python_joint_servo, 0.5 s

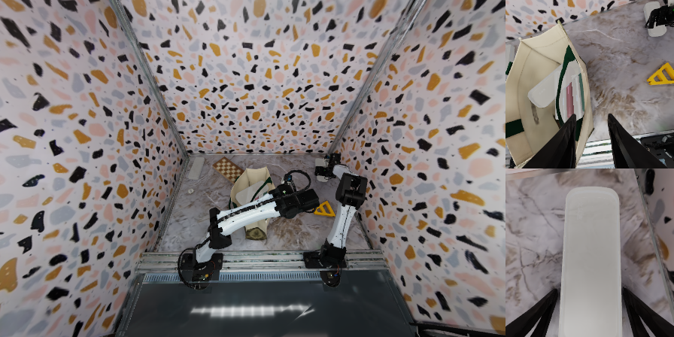R joints -17 134 101 -26 -4 -6, 544 -457 16, 51 -9 -86, -17 -99 0, 91. L joints -76 118 134 -93 -37 -58, 198 -64 272, 63 -3 -78, -18 -98 -11, 40. Camera -131 66 885, 64 -2 -77, -1 -100 1
right.servo_j([-0.298, 2.347, 1.762, -0.457, -0.064, -0.106])
right.gripper.move(0.091)
left.servo_j([-1.324, 2.052, 2.336, -1.631, -0.639, -1.019])
left.gripper.move(0.040)

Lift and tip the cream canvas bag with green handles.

right.servo_j([-0.343, 2.158, 1.760, -0.676, -0.064, -0.139])
left.servo_j([-1.324, 2.048, 2.335, -1.621, -0.638, -1.016])
